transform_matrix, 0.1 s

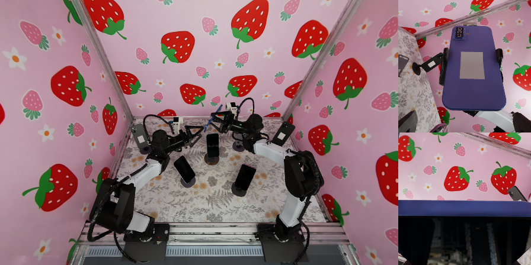R 418 4 341, 27 95 17, 32 8 -94, 71. L 354 67 315, 45 -89 8, -31 -7 95, 95. Camera -114 70 888, 63 0 -77, 0 -100 0
right matrix: 0.909 0.321 0.265 0.418 -0.304 0.075 0.950 0.004 0.285 -0.944 0.166 0.341; gripper: 0.071
left matrix: 0.837 -0.314 0.447 0.354 0.448 -0.075 -0.891 0.067 0.313 0.946 0.078 0.315; gripper: 0.095

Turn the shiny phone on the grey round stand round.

right gripper: 0.060
left matrix: 0.834 -0.321 0.450 0.355 0.452 -0.072 -0.889 0.067 0.318 0.944 0.085 0.320; gripper: 0.096
